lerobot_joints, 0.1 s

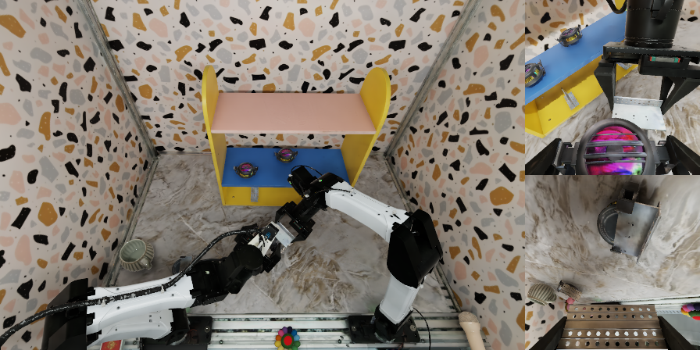R joints 35 105 85 -60 -28 78, 260 -20 140, -16 47 -87, -66 -70 -26, 75. L joints -68 59 34 -2 -35 -1, 209 45 208, 80 -46 -38, -57 -78 -25, 86. Camera -116 65 880, 64 -1 -77, -1 -100 1
{"right_j1.pos": 35.5, "right_j2.pos": 105.1, "right_j3.pos": 85.1, "right_j4.pos": -60.4, "right_j5.pos": -28.4, "right_j6.pos": 77.8, "right_grip.pos": 79, "left_j1.pos": -67.8, "left_j2.pos": 59.2, "left_j3.pos": 33.6, "left_j4.pos": -2.2, "left_j5.pos": -34.6, "left_j6.pos": -0.5, "left_grip.pos": 91}

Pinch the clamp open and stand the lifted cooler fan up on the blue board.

{"right_j1.pos": 32.7, "right_j2.pos": 103.6, "right_j3.pos": 81.2, "right_j4.pos": -56.5, "right_j5.pos": -31.6, "right_j6.pos": 78.4, "right_grip.pos": 72, "left_j1.pos": -63.7, "left_j2.pos": 63.1, "left_j3.pos": 36.8, "left_j4.pos": 0.4, "left_j5.pos": -37.6, "left_j6.pos": -5.2, "left_grip.pos": 84}
